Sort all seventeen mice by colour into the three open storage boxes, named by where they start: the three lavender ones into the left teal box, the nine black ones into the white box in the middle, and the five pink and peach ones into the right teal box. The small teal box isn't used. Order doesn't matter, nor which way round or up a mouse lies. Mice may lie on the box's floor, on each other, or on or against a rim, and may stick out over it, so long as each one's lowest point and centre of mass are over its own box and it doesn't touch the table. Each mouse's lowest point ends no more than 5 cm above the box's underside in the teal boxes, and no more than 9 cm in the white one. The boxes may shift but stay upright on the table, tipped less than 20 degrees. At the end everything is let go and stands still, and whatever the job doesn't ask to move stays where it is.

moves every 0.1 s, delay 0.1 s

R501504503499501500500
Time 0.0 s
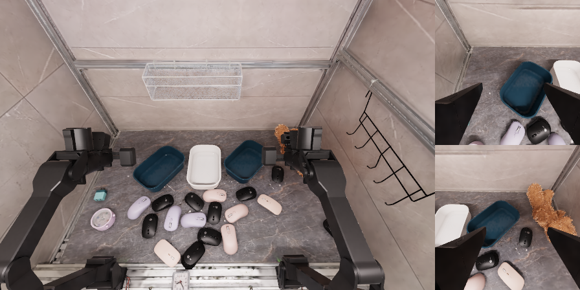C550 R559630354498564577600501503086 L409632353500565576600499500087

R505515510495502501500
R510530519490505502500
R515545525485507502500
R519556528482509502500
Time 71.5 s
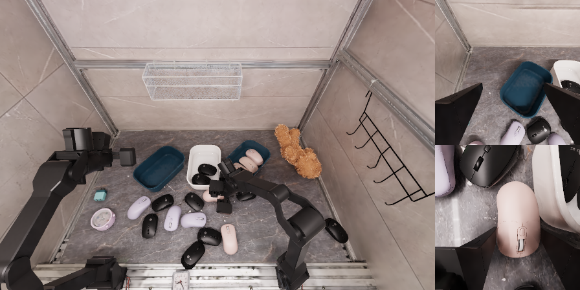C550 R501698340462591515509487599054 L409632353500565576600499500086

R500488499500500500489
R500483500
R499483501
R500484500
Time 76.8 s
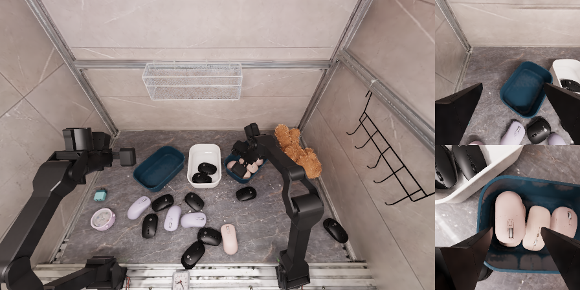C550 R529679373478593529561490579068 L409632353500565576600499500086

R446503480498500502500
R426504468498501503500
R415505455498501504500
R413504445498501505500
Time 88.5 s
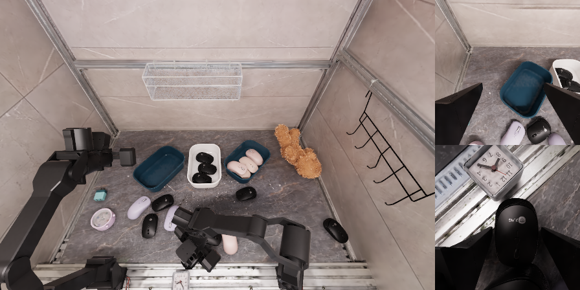C550 R477698281474592472426500568068 L409632353500565576600499500086

hold
hold
hold
R500500500500500500478
R500500500500500500478
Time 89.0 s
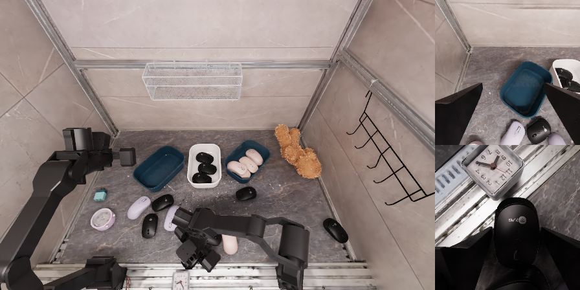C550 R477699281474592472426500568063 L409632353500565576600499500086

R500500500500500500488
R500500500500500500491
R501494500500500500491
R501488500500500500491
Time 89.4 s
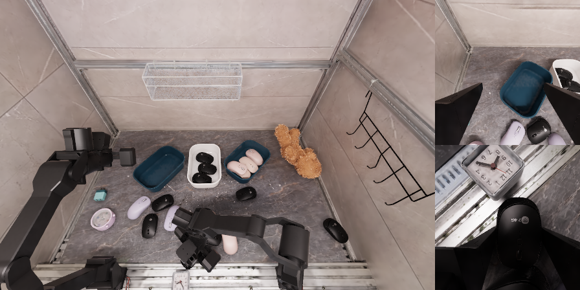C550 R477698280474592472426500568056 L409632353500565576600499500086

R500484500
R499483500
R499487500
R499488500
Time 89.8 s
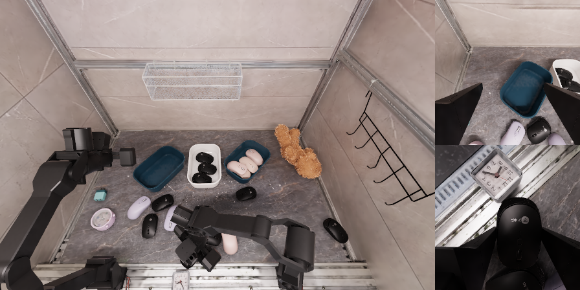C550 R477693280474592471426500568056 L409632353500565576600499500086

R499486500
R499483500
R500483500
R500488500
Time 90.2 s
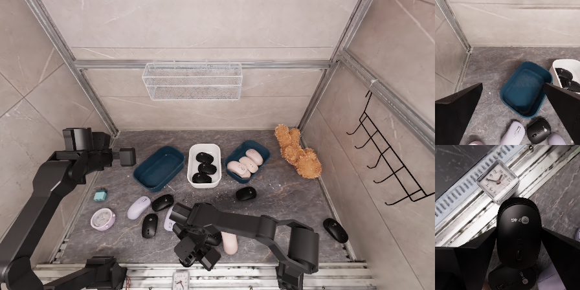C550 R477688280474592471426500568056 L409632353500565576600499500086

R500494500
hold
hold
hold
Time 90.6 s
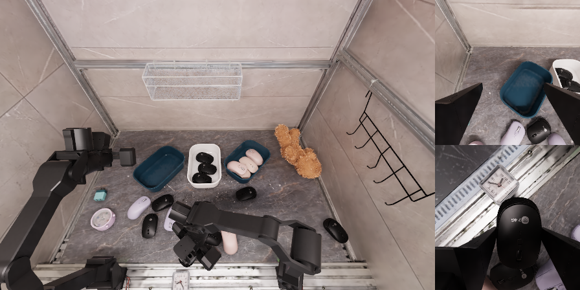C550 R477685280474592472426500568056 L409632353500565576600499500086

R497498504500502500490
R492497514501507500490
R486496529501514499490
R481495545501522499490
R478493560502528500490
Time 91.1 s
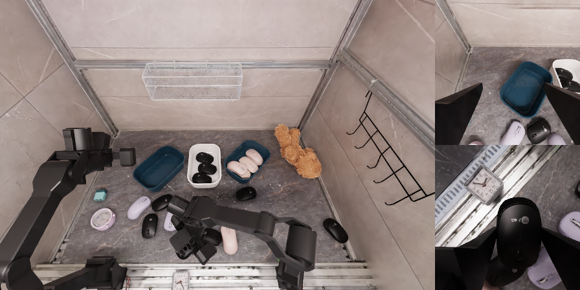C550 R473684288471593476436499577056 L409632353500565576600499500086

R480492572502533500490
R483491583502537501490
R489491592501541502490
R497492597501543503490
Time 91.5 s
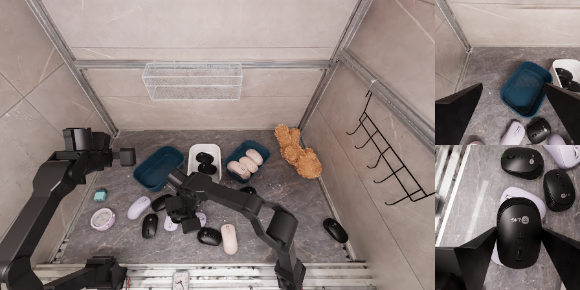C550 R465681317463593495478496597056 L409632353500565576600499500086

R506492600501544504490
R516493599501544505490
R524494595501542506490
R531496588501540506490
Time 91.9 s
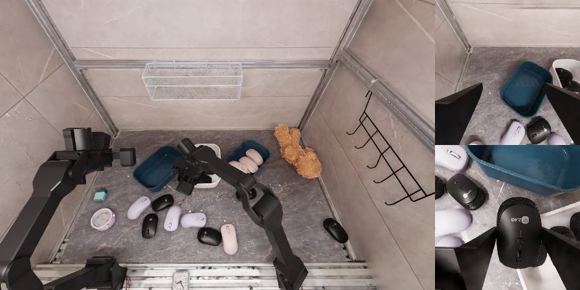C550 R467679357463591520537495593056 L409632353500565576600499500086

R535496579502536507490
R536497566502531507490
R532498553502526506490
R525499538501519505490
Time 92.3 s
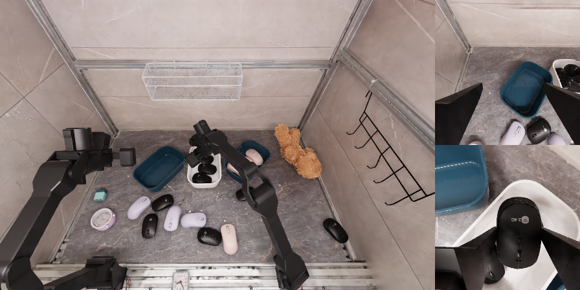C550 R480678387469587539576498564056 L409632353500565576600499500086

R515500521500511503490
R508501508500505500490
hold
hold
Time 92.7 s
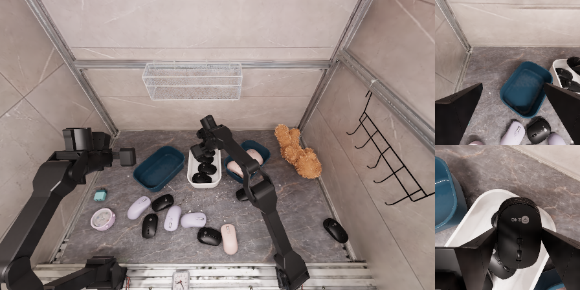C550 R486678394473586544585500553056 L409632353500565576600499500086

hold
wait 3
R499512501499500500490
R499534501496500498490
R501540501495500497490
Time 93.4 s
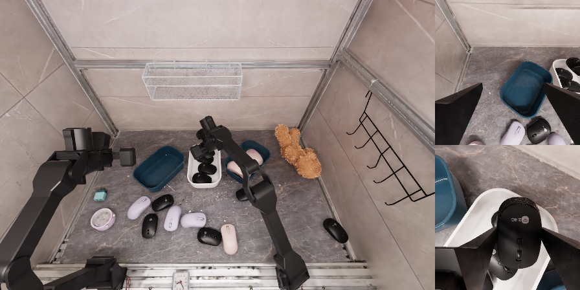C550 R485681394473586543585500553056 L409632353500565576600499500086

R500524500497500498490
R500505500
R500497501
hold
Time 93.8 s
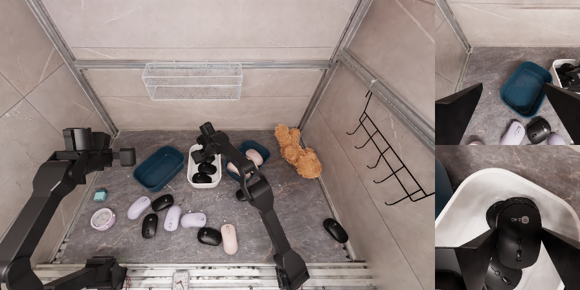C550 R486689394475588540585500553056 L409632353500565576600499500086

hold
hold
R500500500500500500514
R500499500500500500514
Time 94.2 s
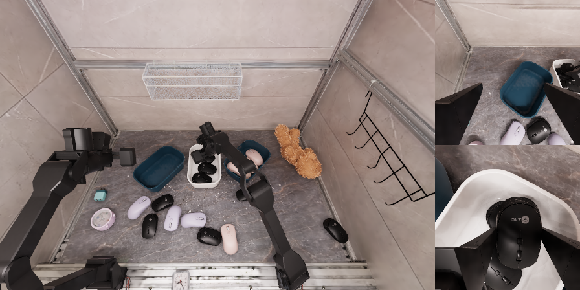C550 R486689394475588540585500553057 L409632353500565576600499500086

R500493500503500502510
R500488500506500503500
R500486500507500504500
R499487499506500503500
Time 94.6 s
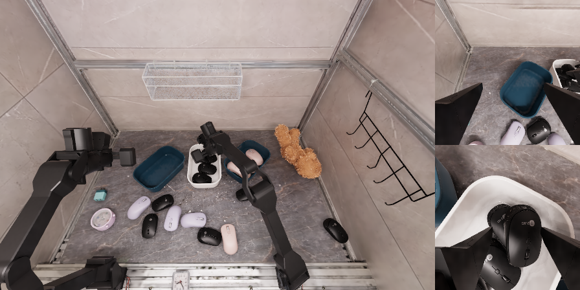C550 R486686394473585544585500553067 L409632353500565576600499500086

R500487500506500504500
R500486500506500504500
R499486499507500504500
R500487500506500503500
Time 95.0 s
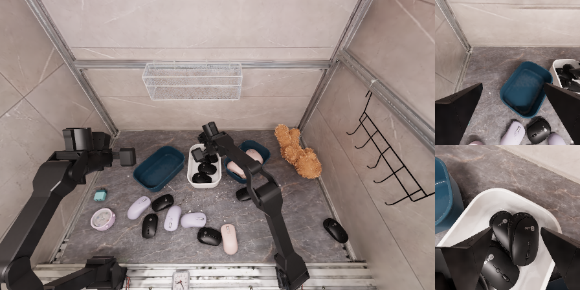C550 R486681395469580552585499553068 L409632353500565576600499500086

R500493500503500502500
R500498500
hold
hold
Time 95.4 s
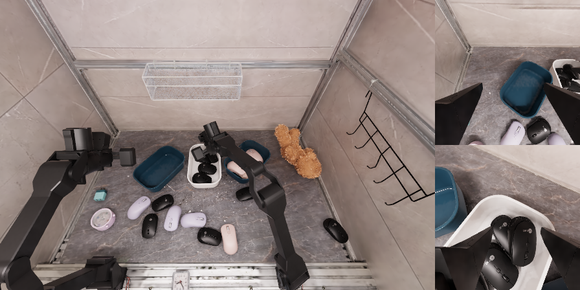C550 R486678395467577555585499553068 L409632353500565576600499500086

R494502488498497498500
R481506458494491494500
R470511416488482489500
R469513379484475483500
R483515357482470479500
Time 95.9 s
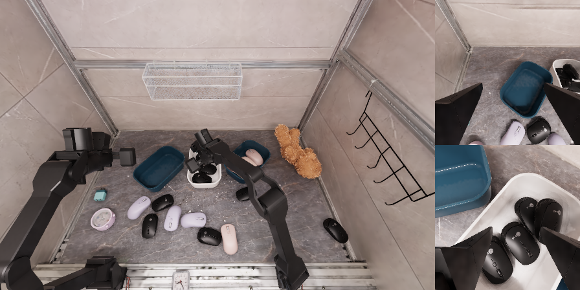C550 R478680372468585541575497566068 L409632353500565576600499500086

R503513350482467476500
R525512358484467475500
R540507379487471477500
R542505411490477482500
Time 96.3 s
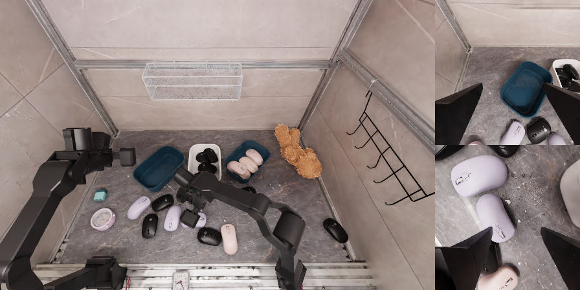C550 R484684310490599505533498594068 L409632353500565576600499500086

R530502448494486489500
R514501480498495496500
R503500496
hold
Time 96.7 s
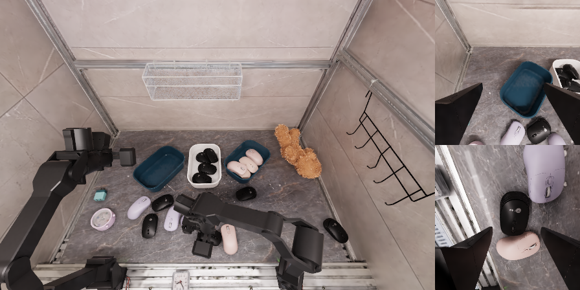C550 R492684297499600500521500598068 L409632353500565576600499500086

hold
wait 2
R499509501
R498531501500501499500
R499547500
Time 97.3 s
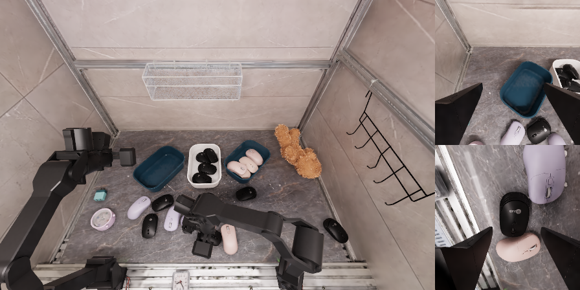C550 R492686297499600500522500598068 L409632353500565576600499500086

R501542499499502500500
R502519499
R500504500
hold
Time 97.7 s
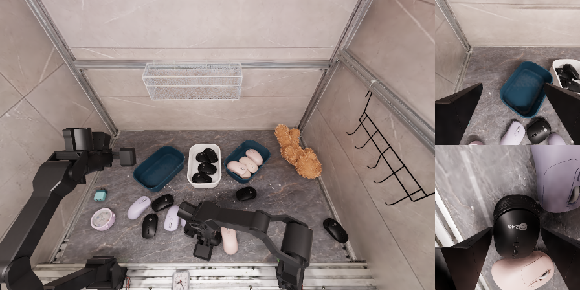C550 R492699297499600500524500597068 L409632353500565576600499500086

hold
hold
R500500500500500500478
R500499500500500500478
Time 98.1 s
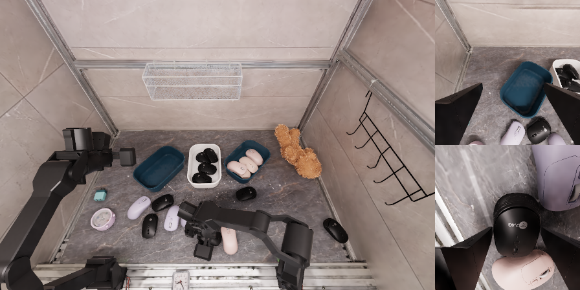C550 R493699297499600500524500597063 L409632353500565576600499500086

R500499500500500500488
R499500500500500500491
R500493500500500500491
R500487500500500500491
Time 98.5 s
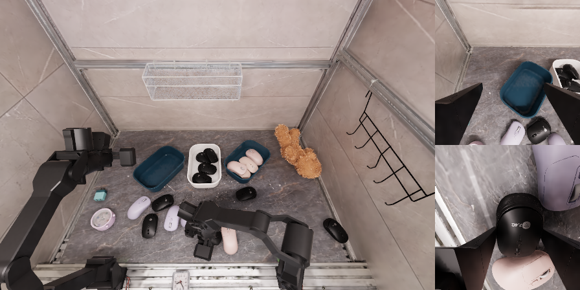C550 R493698297499600500524500597056 L409632353500565576600499500086

R500485500
R500485500
R500485500
R501485500
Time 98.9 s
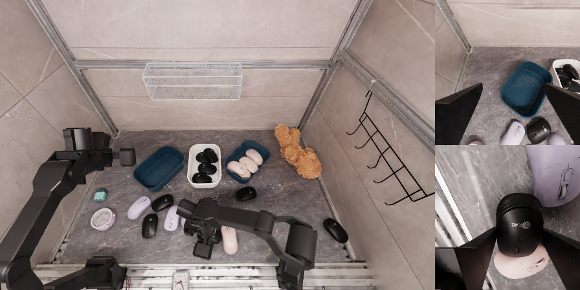C550 R493693297500600500524500597056 L409632353500565576600499500086

R500491500
R500496501
hold
hold
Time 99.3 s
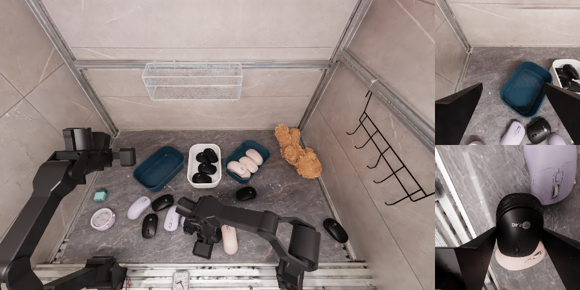C550 R493690297499600500524500597056 L409632353500565576600499500086

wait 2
R498499503500502500490
R493496512501506501490
R488492526502511503490
R483489540503517505490
R481485552504522506490
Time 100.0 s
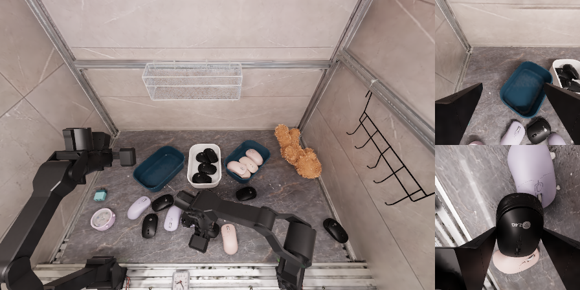C550 R489688304497600501534500594056 L409632353500565576600499500086

R483483561505526507490
R487482569505528507490
R492482574505529508490
R500482576505529508490
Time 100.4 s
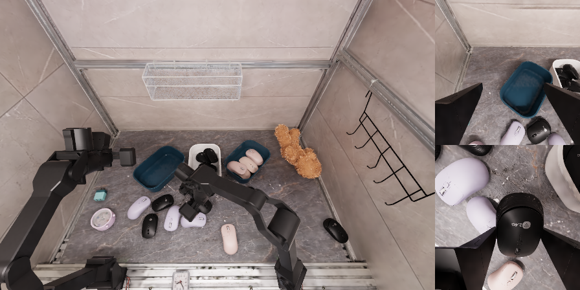C550 R482682328490599510565499576056 L409632353500565576600499500086

R507484574505528508490
R512485569505526507490
R515488561505524507490
R515490550504520506490
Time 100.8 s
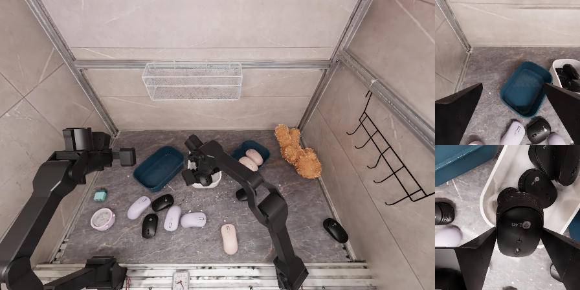C550 R485676357486597522589502546055 L409632353500565576600499500086

R513492537503515504490
R509494522502509503490
R504497509501503501490
R501500502
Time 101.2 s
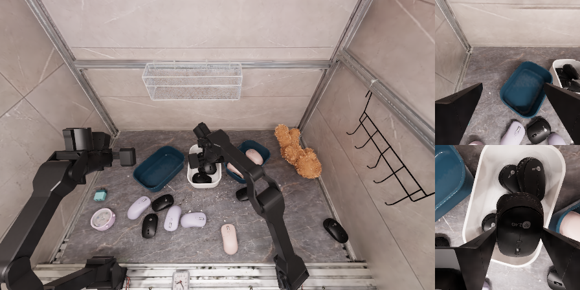C550 R489674370486595528595506529055 L409632353500565576600499500086

hold
hold
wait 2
R499508501498500498490
R499529501491500494490
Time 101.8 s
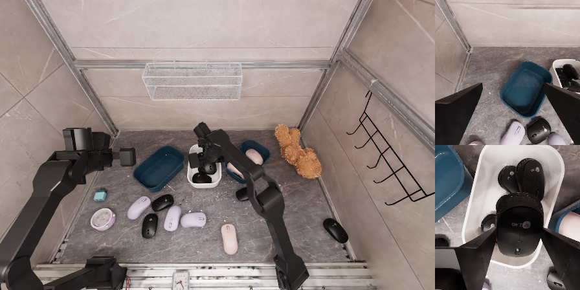C550 R489675370486595528595506529055 L409632353500565576600499500086

R500546500487500491490
R501542499488500492490
R500520499495500496490
R500503500
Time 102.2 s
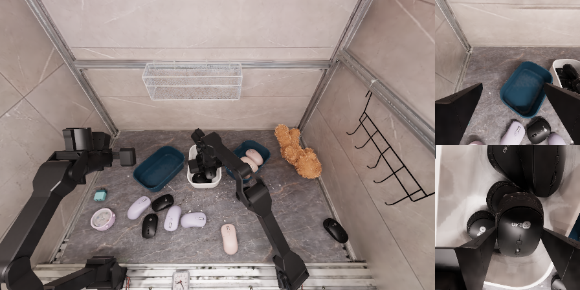C550 R490689370496599514596500529055 L409632353500565576600499500086

hold
hold
hold
hold
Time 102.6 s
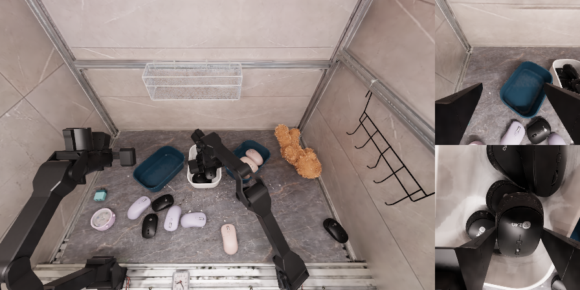C550 R490689369496599514596500529055 L409632353500565576600499500086

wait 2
R499500500499500500514
R500499501500500500514
R500494500501500501510
R501488500502500502500
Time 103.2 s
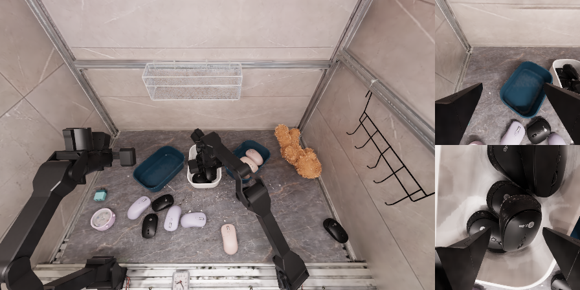C550 R489689370496599514596500529069 L409632353500565576600499500086

R501485500502500502500
R500485500503500501500
R501485500503501501500
R500491499
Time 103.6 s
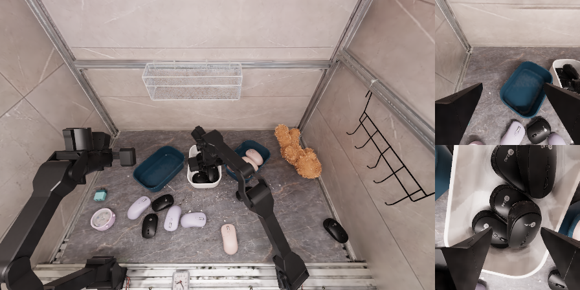C550 R490683370494598517596501529067 L409632353500565576600499500086

R500497500
hold
hold
hold
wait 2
